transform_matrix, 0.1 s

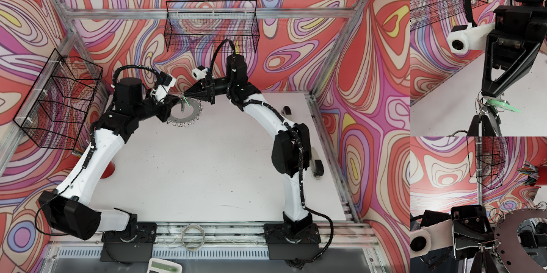R 382 75 369, -26 97 -2, -1 -2 -100, 2. L 361 116 362, 67 -64 -38, -71 -70 -8, 2. Camera -184 -1 937, 56 2 -83, 1 -100 -2
right matrix: 0.965 -0.014 -0.260 0.382 0.260 -0.024 0.965 0.075 -0.019 -1.000 -0.019 0.369; gripper: 0.002
left matrix: 0.210 -0.710 0.672 0.361 -0.325 -0.699 -0.637 0.116 0.922 -0.085 -0.378 0.362; gripper: 0.002

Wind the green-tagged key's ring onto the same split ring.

right gripper: 0.000
left matrix: 0.146 -0.613 0.776 0.367 -0.202 -0.787 -0.584 0.113 0.968 -0.071 -0.239 0.362; gripper: 0.000
